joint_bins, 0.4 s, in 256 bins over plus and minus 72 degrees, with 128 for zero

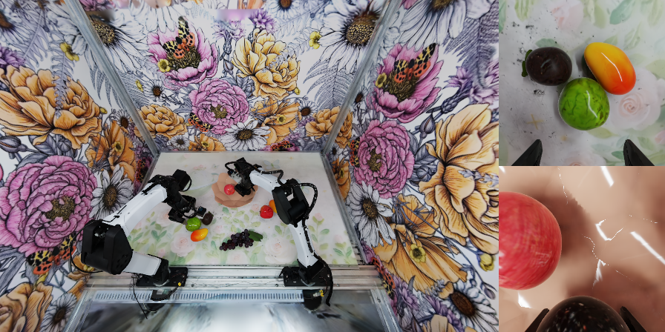R joints 33 126 99 -43 -1 -18, 415 -25 43, 26 20 -94, 78 -63 8, 57. L joints -15 84 65 -71 10 91, 223 215 119, -6 -16 -99, -96 29 1, 71. Camera -131 -58 889, 65 0 -76, 0 -100 0

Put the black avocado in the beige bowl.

128 128 129 127 128 128 46 128 128 128 128 128 128 193
